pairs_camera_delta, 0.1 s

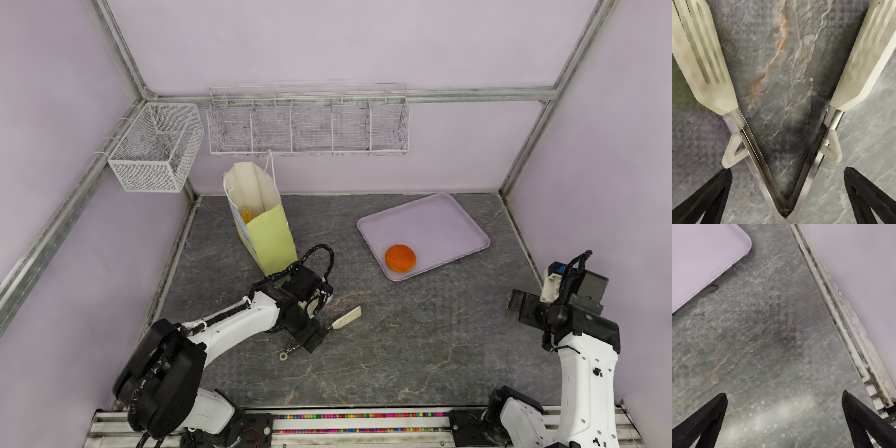R 466 204 777, 21 12 97, 93 28 -24, 96. L -79 272 864, 17 49 86, 73 52 -44, 96. Camera 881, 0 -64 -77

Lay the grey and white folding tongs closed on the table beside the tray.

R: position x=+0 y=+0 z=+0 | L: position x=+8 y=+0 z=+14 rotation rx=+1.0 ry=+0.1 rz=-1.4 grip=+1
